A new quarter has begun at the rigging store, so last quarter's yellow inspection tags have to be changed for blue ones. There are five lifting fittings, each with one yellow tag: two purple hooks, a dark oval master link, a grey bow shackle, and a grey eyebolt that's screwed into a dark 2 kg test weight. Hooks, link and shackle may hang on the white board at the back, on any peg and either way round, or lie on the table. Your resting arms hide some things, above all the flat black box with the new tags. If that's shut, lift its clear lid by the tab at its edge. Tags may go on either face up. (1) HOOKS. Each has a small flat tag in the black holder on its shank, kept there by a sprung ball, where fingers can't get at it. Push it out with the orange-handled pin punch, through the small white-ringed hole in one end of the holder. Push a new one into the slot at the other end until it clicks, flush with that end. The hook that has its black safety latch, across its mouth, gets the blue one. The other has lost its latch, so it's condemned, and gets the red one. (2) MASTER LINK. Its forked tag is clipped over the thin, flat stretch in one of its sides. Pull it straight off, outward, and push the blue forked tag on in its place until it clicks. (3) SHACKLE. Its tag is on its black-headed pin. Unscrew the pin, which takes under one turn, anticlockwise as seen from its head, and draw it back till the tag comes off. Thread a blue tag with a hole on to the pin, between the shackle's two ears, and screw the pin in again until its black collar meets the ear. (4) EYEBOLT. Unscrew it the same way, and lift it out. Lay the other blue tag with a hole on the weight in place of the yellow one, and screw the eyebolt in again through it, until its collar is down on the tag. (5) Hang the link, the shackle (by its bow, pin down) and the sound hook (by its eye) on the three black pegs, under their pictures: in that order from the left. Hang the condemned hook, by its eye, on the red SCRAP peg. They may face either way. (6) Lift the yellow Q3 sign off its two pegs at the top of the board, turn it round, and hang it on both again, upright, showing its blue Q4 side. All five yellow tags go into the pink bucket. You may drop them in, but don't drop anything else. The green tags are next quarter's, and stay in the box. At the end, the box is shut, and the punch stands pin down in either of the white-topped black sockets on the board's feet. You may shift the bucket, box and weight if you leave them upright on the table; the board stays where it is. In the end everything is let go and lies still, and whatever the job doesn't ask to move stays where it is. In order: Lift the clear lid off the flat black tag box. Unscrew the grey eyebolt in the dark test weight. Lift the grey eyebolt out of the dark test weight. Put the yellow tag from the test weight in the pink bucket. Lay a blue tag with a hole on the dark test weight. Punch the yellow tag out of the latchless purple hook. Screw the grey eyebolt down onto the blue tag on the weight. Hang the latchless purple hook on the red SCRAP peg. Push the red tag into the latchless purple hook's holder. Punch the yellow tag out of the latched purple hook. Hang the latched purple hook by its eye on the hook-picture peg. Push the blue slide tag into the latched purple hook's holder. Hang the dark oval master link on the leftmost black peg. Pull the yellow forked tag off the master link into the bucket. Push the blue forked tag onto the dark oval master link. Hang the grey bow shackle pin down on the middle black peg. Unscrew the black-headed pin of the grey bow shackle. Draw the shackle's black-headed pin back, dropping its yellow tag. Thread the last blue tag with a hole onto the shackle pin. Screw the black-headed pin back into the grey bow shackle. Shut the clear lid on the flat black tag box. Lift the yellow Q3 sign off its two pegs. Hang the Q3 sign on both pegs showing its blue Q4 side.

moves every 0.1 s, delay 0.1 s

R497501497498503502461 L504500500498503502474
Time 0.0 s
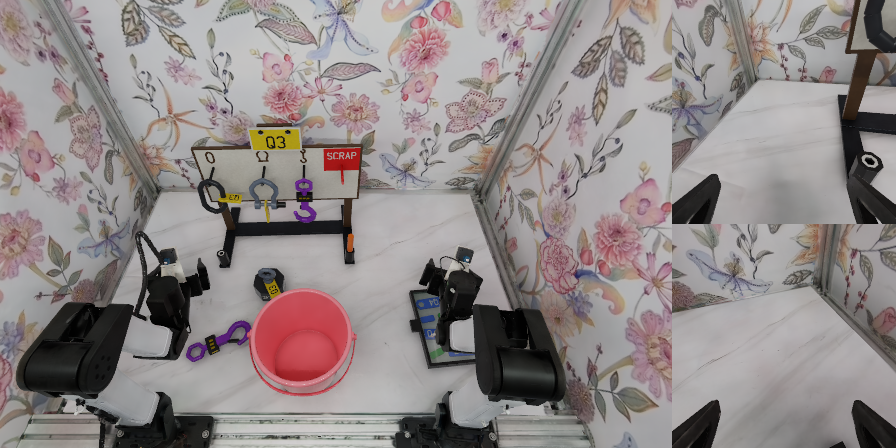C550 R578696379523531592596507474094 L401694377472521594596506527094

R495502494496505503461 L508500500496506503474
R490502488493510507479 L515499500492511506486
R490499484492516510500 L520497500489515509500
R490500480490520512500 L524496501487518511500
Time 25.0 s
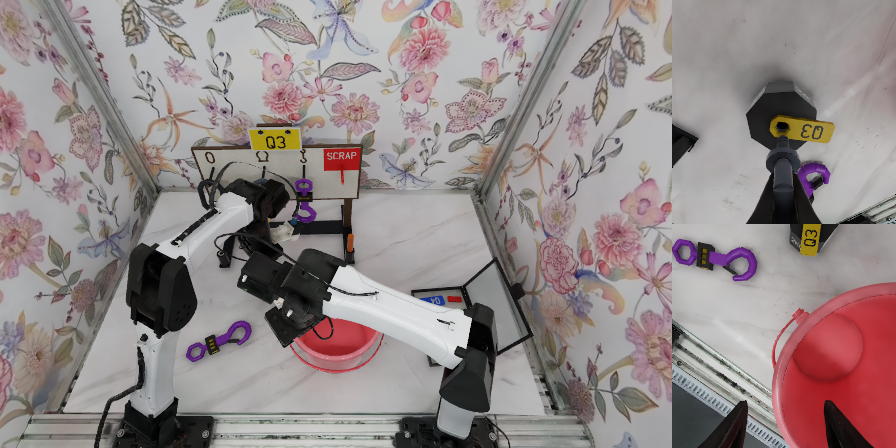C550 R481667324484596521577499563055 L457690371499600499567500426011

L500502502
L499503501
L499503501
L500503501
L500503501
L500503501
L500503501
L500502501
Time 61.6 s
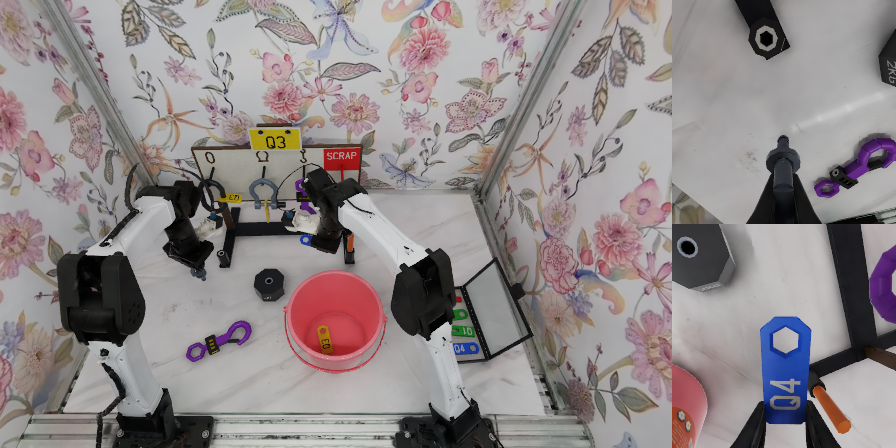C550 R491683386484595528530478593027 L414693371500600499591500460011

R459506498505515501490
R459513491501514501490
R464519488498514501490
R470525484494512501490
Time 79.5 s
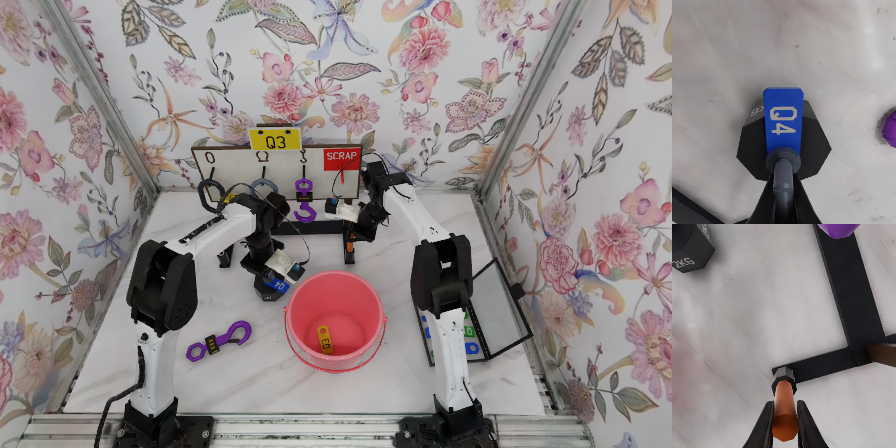C550 R510693399456589511523499597017 L455702372500600497454497411011

R500482498 L501503500
R501476497 L501503500
R501472496 L501503500
R501473496 L501503500
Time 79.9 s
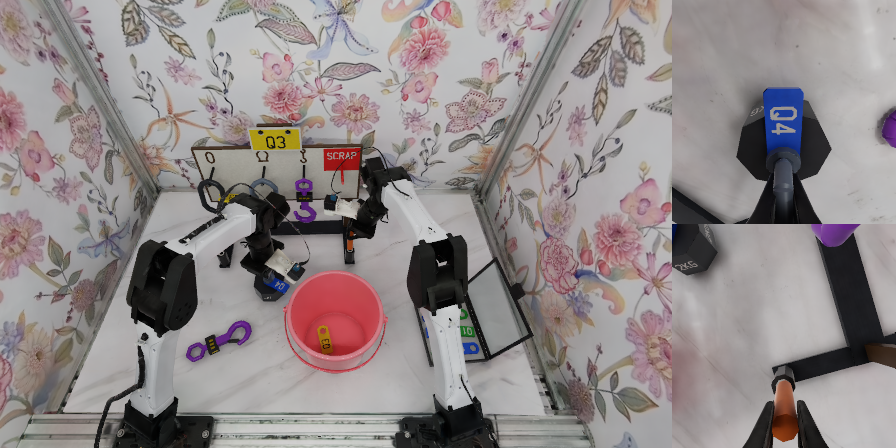C550 R510689399457590509523501597017 L455702372500600497454497411011

R501476496 L501503500
R501480496 L501503500
R501482496 L501503500
R501482496 L501503500
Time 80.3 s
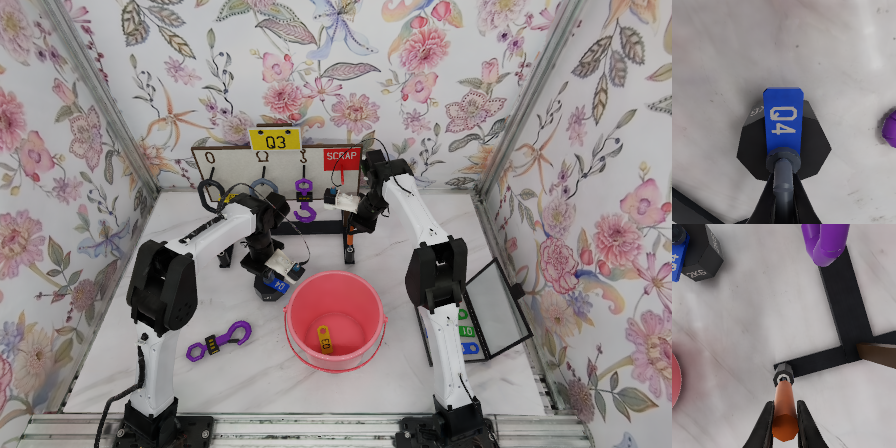C550 R510685399457590509523501597017 L455702372500600497454497411011

R501482496 L501503500
R501483496 L501503500
R501486496 L501503500
R501488496 L501503500
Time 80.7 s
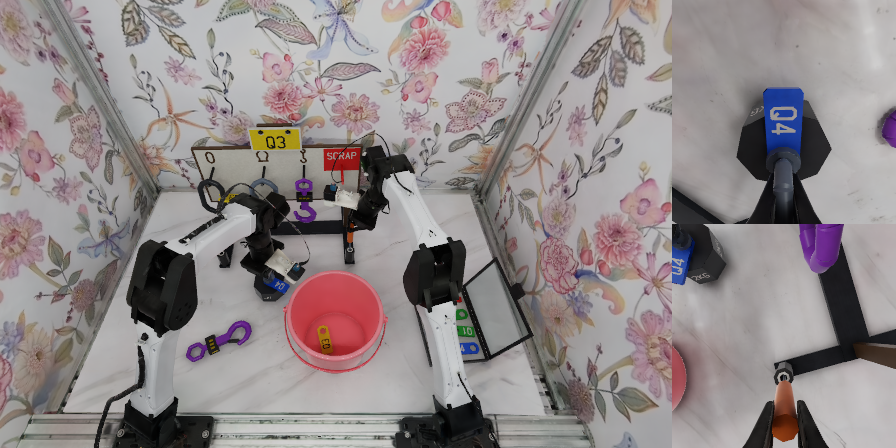C550 R510682399457590509523501597017 L455702372500600497454497411011

R501490496 L501503500
R501490497 L501503500
R501491497 L501503500
R501490497 L501503500
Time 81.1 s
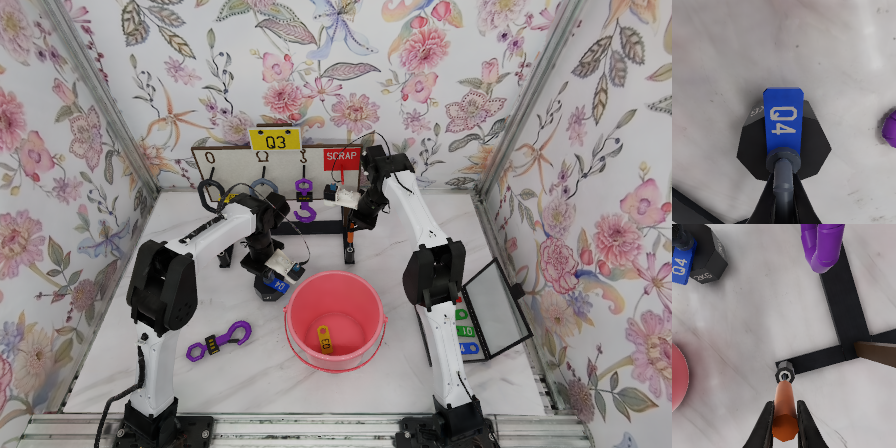C550 R510682399457590509523502597017 L455702372500600497454497411011

R501492497 L501503500
R501492498 L501503500
R500493498 L501503500
R500493499 L501503500
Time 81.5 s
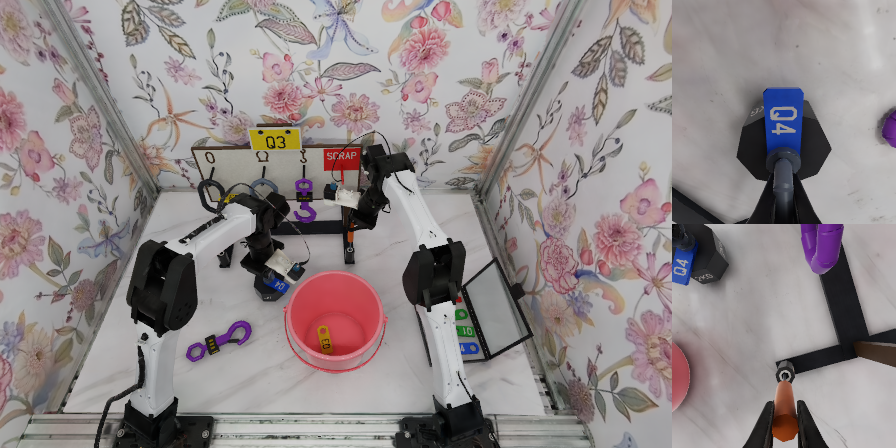C550 R510681399457590509523501597017 L455702372500600497454497411011

R500496499 L501503500
R500496499 L501503500
L501503500
L501503500
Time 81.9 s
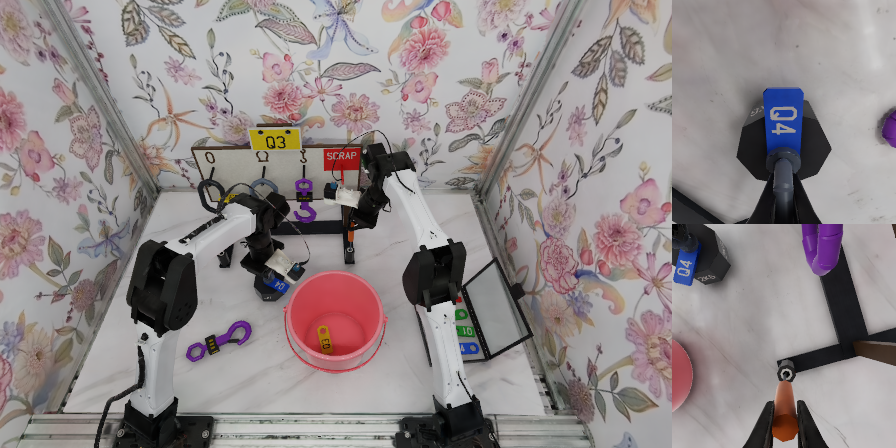C550 R510680398457590509523502597017 L455702372500600497454497411011

L501503500
L501503500500499499540
L501503500500499499540
L500501499500499500540
L499499498499499500519
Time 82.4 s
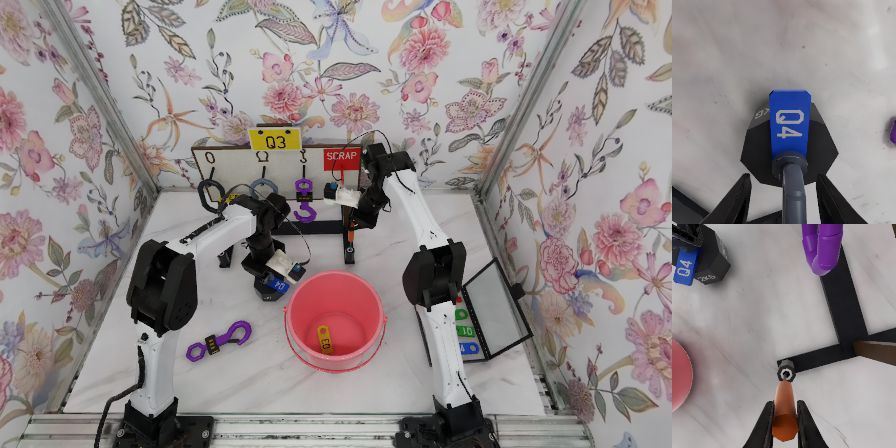C550 R510680398457590509523502597017 L456703373501600499454499411057

L499499497499499500511
L499499497
L499499497
L499498498
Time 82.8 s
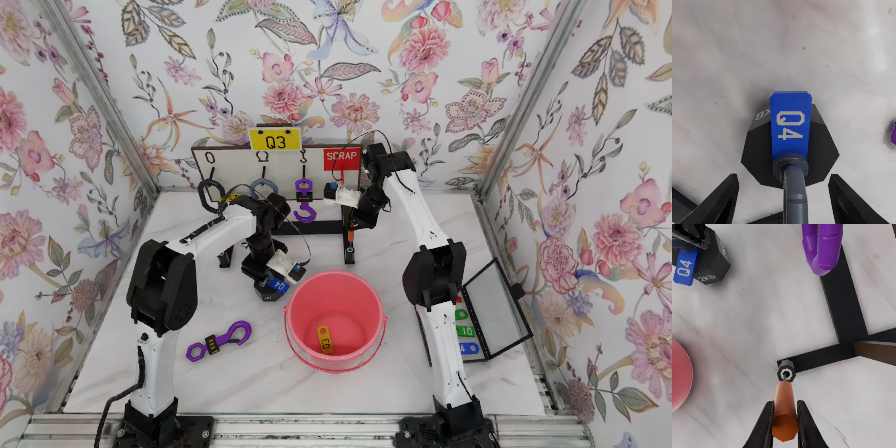C550 R510680398457590509523502597017 L456703373501600498454499411068

L498498498499477501500
L498498498498455501500
L499498498498436501500
L499498500499426501500
L500498501499421501500
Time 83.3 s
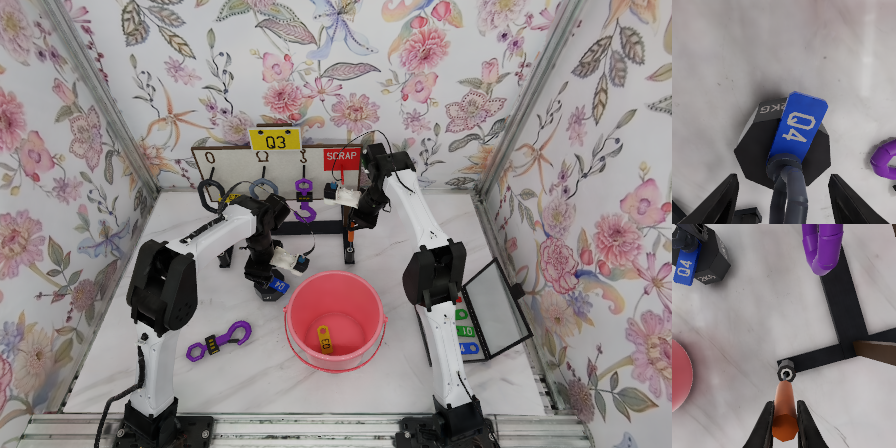C550 R510680398457590509523502597017 L456703372501600497500497400068

L500498502500419500500
L501498502500418500500
L501498502500418501500
L501498502500417501500
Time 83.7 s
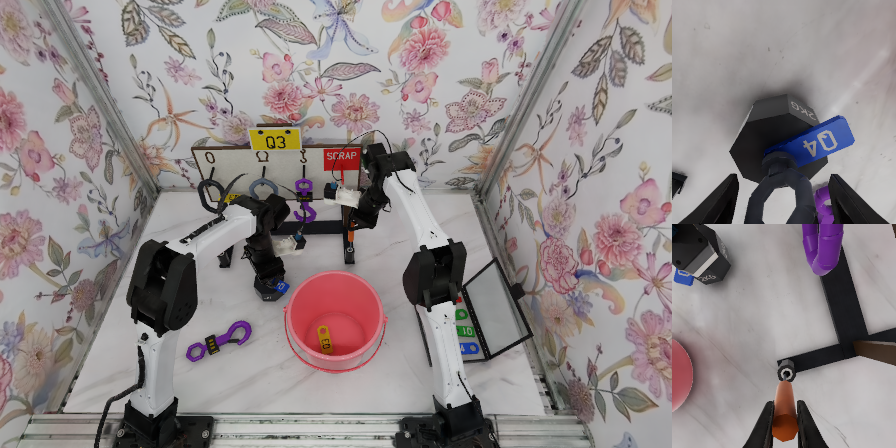C550 R510680398457590509523501597017 L457703371501600497569497428068

L500498503500417501500
L500498503500417501500
L500498503500417502500
L499498504500417502500
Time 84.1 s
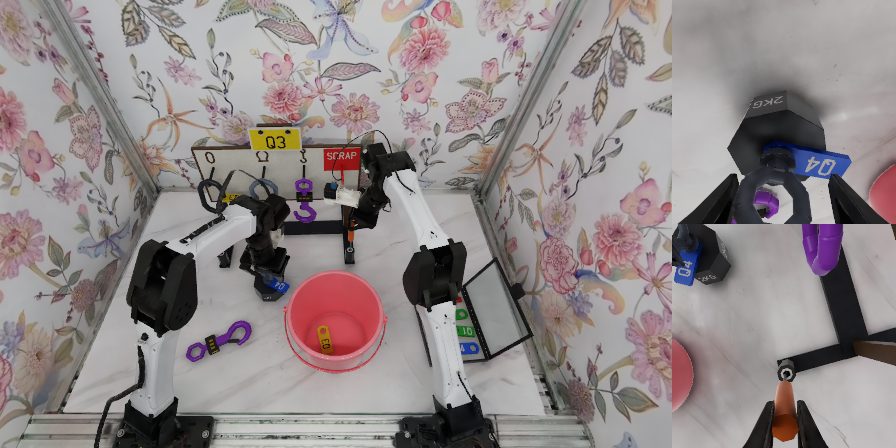C550 R510680398457590509523501597017 L458703371502600497600498498068

L499498504500416502500
L499498504500416502500
L499498504500416503500
L498496505501440503500
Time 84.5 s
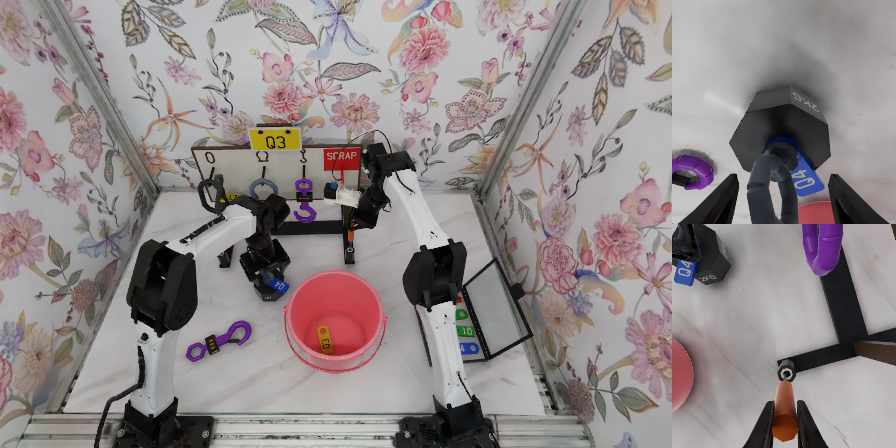C550 R510680398457590509523501597017 L459703372502600497572501570068

L498493505502463504500
L498493505503481504500
L498494505503490503500
L497496504502495504495
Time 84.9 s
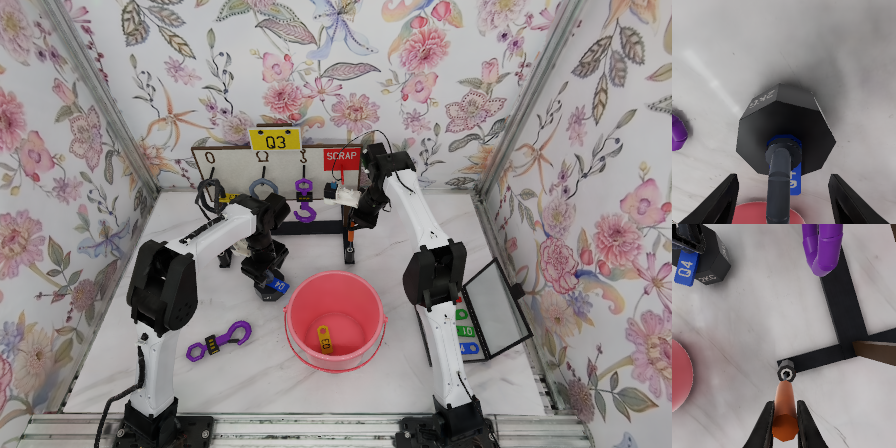C550 R510680398457590509523501597017 L459702372502600497548502588068

L496496504502497504495
L496496504502498503494
L496496505503499503494
L497497504502499503494
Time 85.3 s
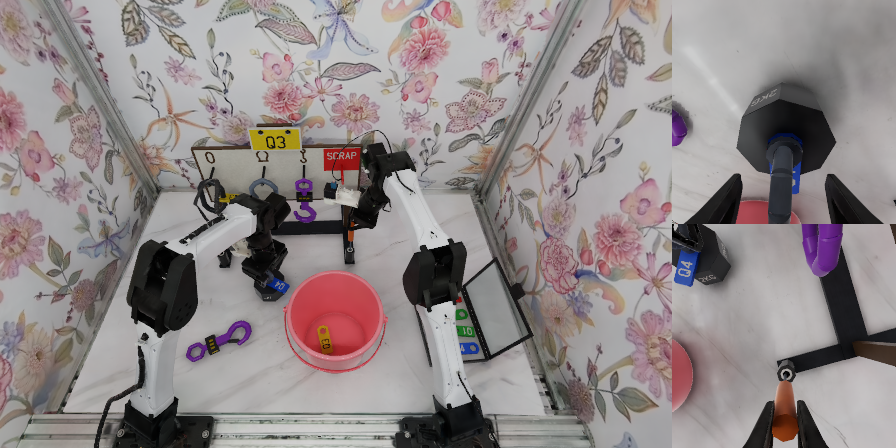C550 R510680398457590509523501597017 L459702373501600498546502589060

L497498503502500503494
L499499502501500502494
L499501500500500501494
L499501500500500500494
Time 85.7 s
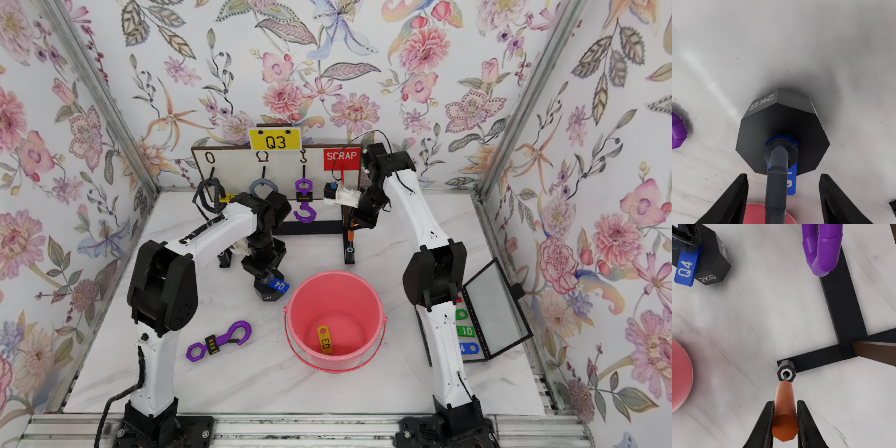C550 R510680398457590509523501597017 L458701374499600499546501589052

L500501500500500500494
L500501500500500500494
L500501500500500500494
L500501500500500500494
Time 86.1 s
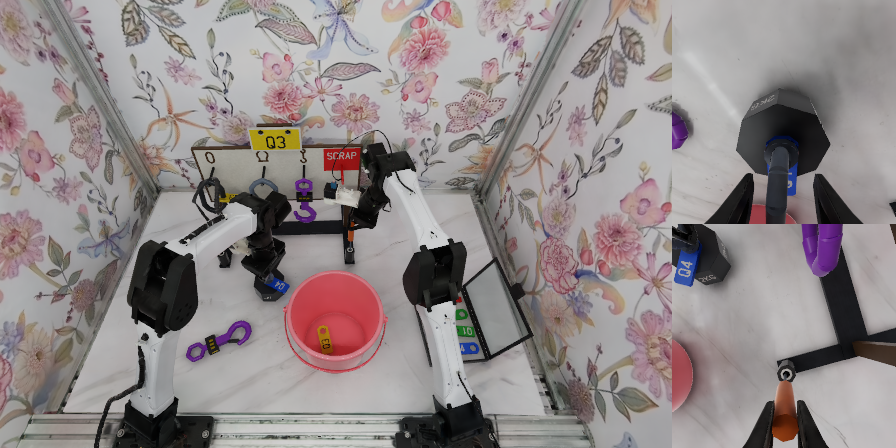C550 R510680398457590509523501597017 L458701374499600500546501589043

L500501500500500500494
L500501500500500500494
L500501500500500500494
L500501500500500500494
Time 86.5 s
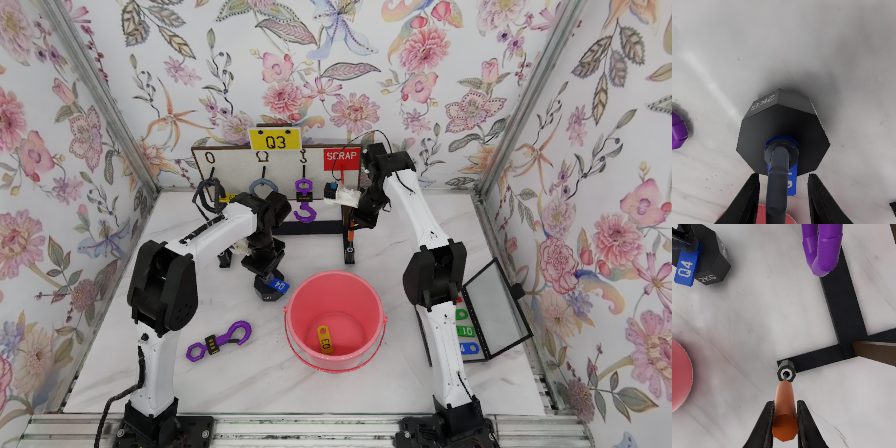C550 R510680398457590509523501597017 L458701374499600500546501589035

L500501500500500500494
L500501500500500500494
L500501500500500500494
L500501500500500500494
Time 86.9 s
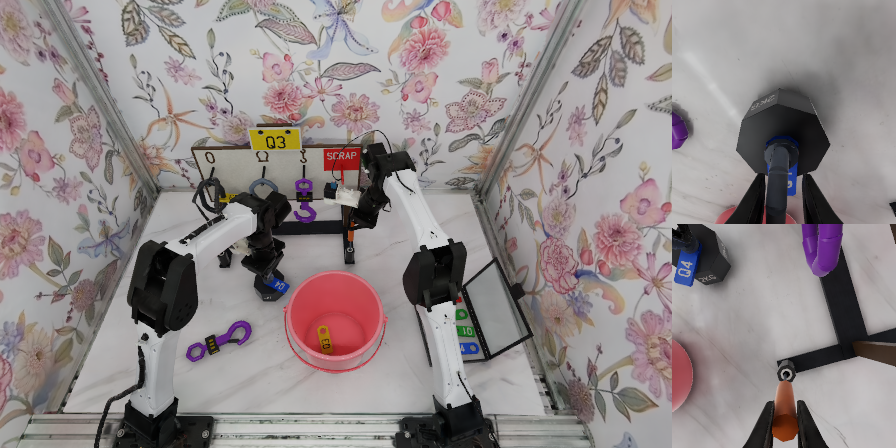C550 R510680398457590509523501597017 L458701374499600500546501589027

L500501500500500500494
L500501500500500500494
L500501500500500500494
L500501500499500500494
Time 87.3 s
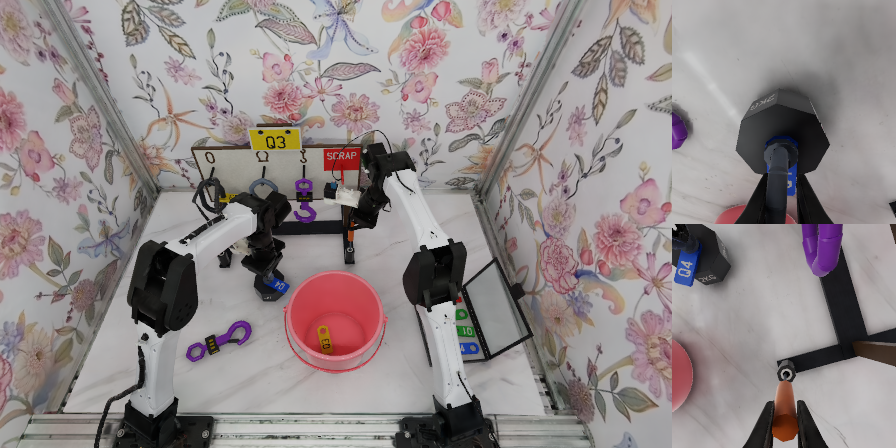C550 R510680398457590509523501597017 L458701374499600500546501589019

L500501499499500500494
L500501500499500500494
L500500500500500500495
L500500500500500500495
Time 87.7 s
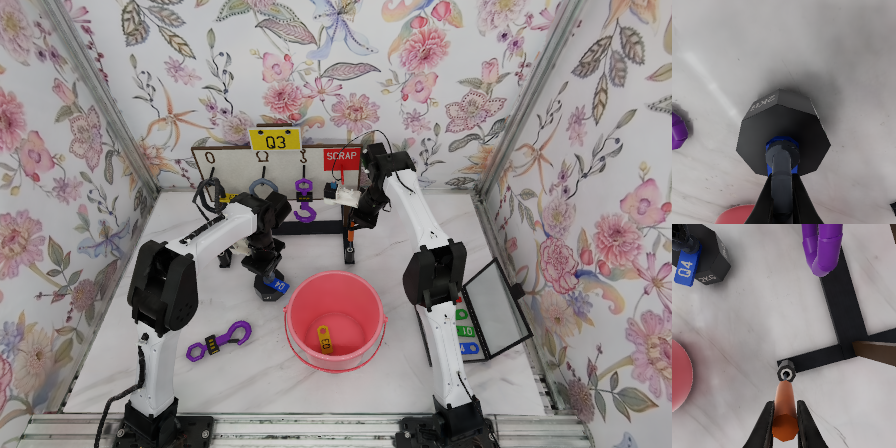C550 R510680398457590509523501597017 L458701373498600499546501589012

L500500500500500499495
L500500500500500499495
L500500500500500500507
L501500500500521500500
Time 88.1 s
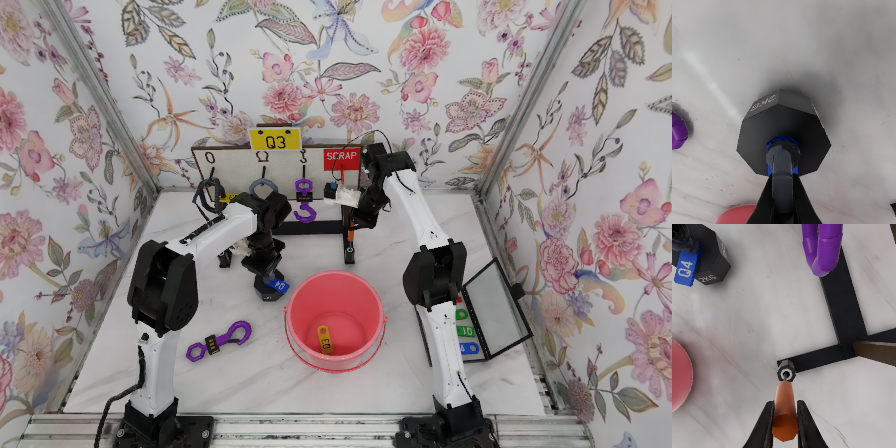C550 R510680398457590509523501597017 L458701373498600499546501589011

L501501500500542500500
L500501500500560499500
L500501501500570499500
L501501501500575499500
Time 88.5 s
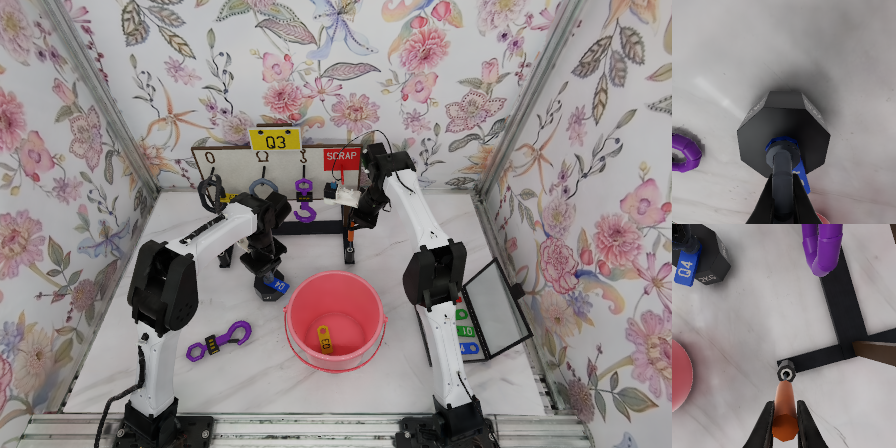C550 R510680398457590509523501597017 L458701373499600499578502562011

L501501501500577499500
L502501501500579499500
L502501502500579499500
L502501502501572498500
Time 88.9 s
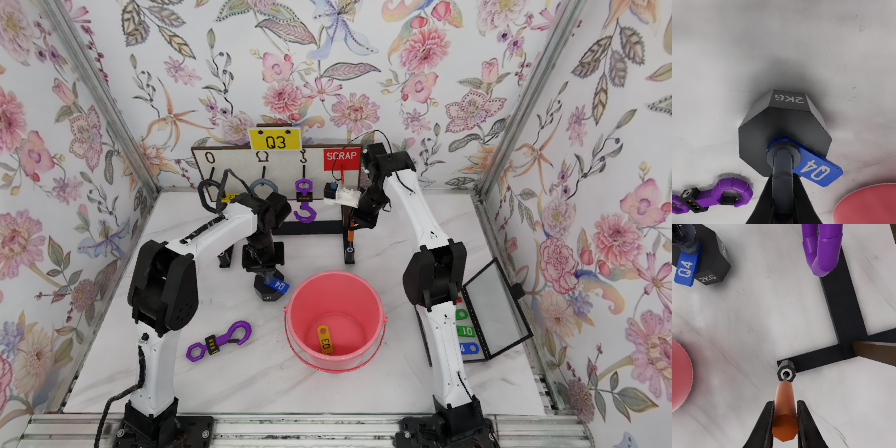C550 R510680398457590509523501597017 L457701372498600498600502496011

L503501502501565498500
L503501502501559498500
L503501502501556498500
L503501502500554498500
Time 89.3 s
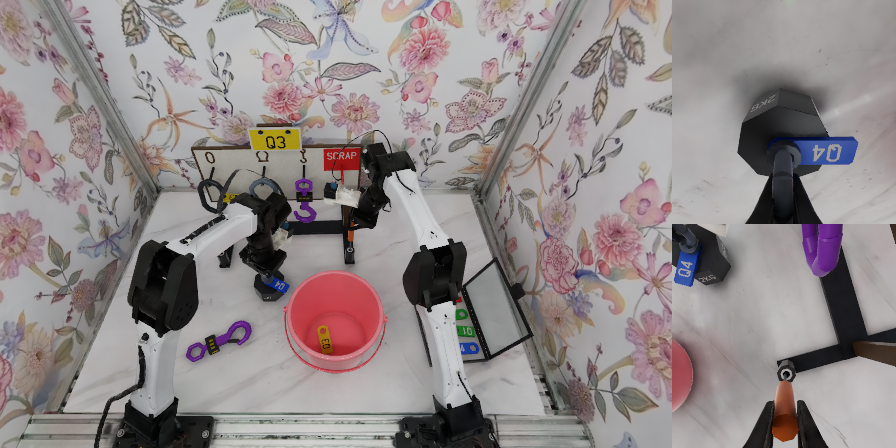C550 R510680398457590509523501597017 L456701371498600498581501442011

L503501502500554498500
L504501502500553497500
L504501502500553497500
L505501502500553497500
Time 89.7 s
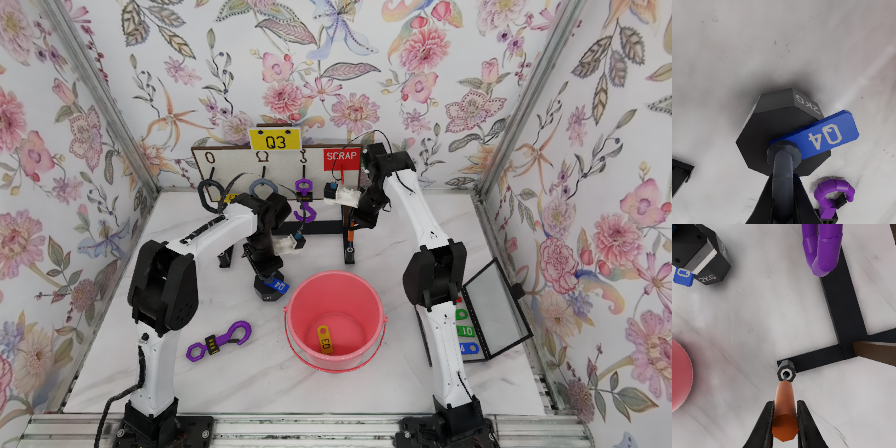C550 R510680398457590509523501597017 L455701372497600498545500410011

L505501501500553497500
L505501501500553497500
L505501501499553497500
L505501500499553497500
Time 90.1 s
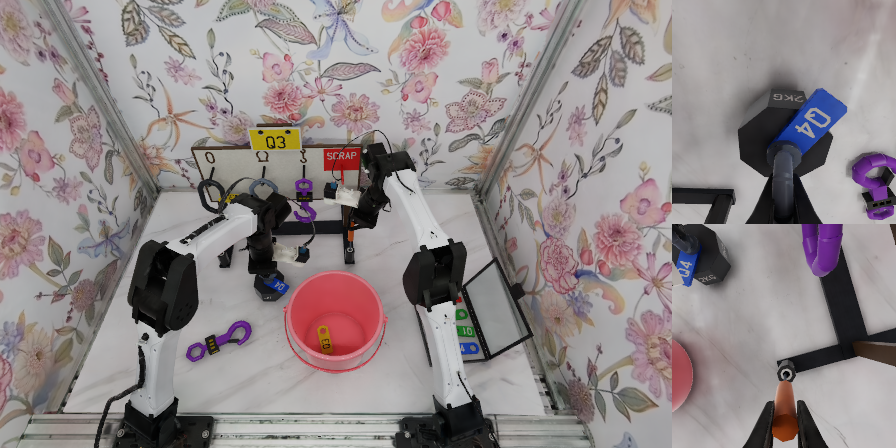C550 R510680398457590509523501597017 L455702372497600498499498400011

L505501500499554496500
L500500500500500500500
L500500500500500500500
L500500500500496500500
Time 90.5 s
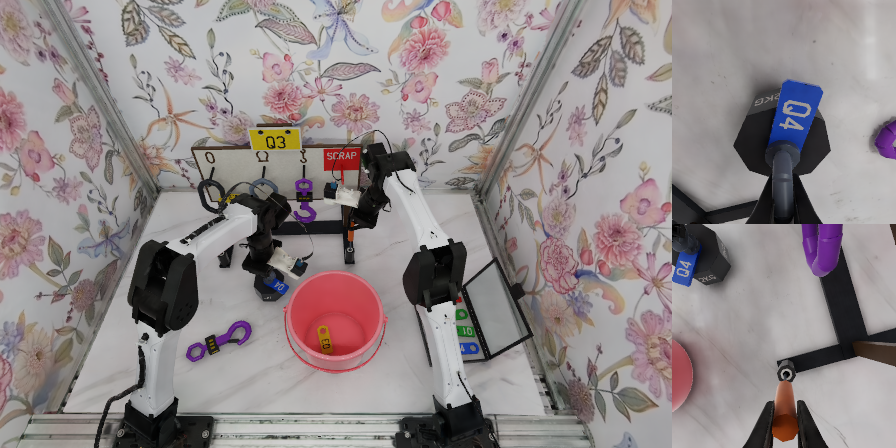C550 R510680398457590509523501597017 L454702372496600498476497403011

hold
hold
L501500500500501499530
L501500500500501499530
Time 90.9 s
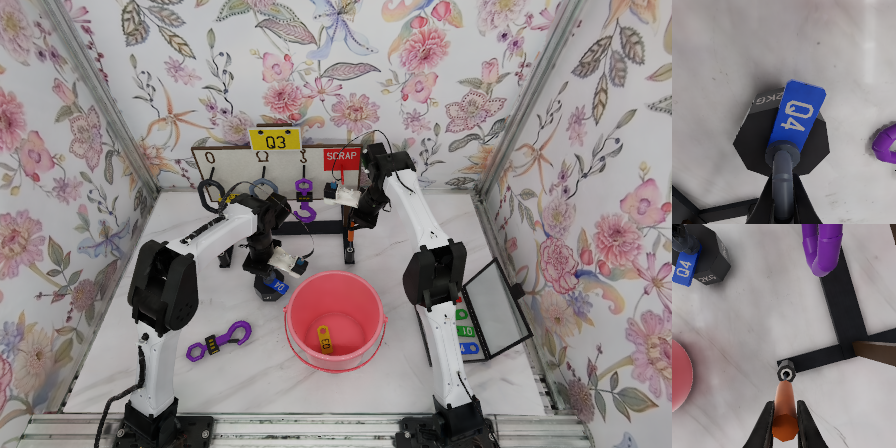C550 R510680398457590509523501597017 L454702372496600498476497403023

L501500500500501499518
hold
hold
hold
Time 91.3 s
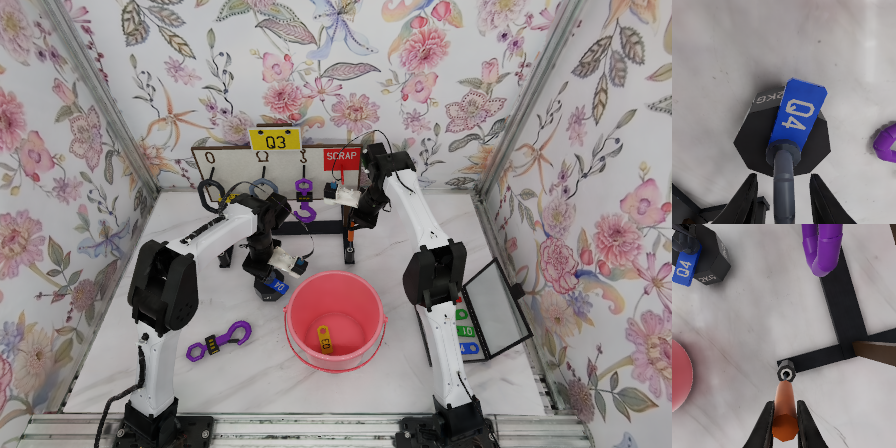C550 R510680398457590509523501597017 L454702373496600499475498403040

L501489499
L502478499
L505462499502496497500
L508450500504493494500
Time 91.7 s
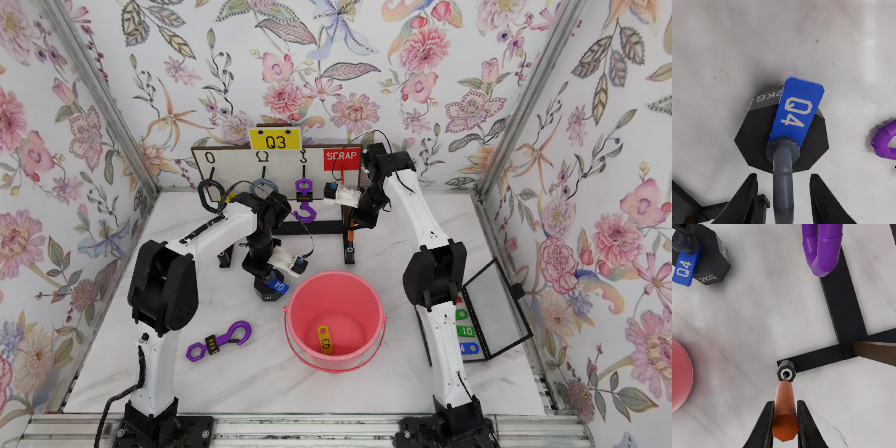C550 R510680398457590509523501597017 L454698373496600500475499403040

L510452498506488490500
L513453496509484487500
L514454498511481485500
L516455501513480483500
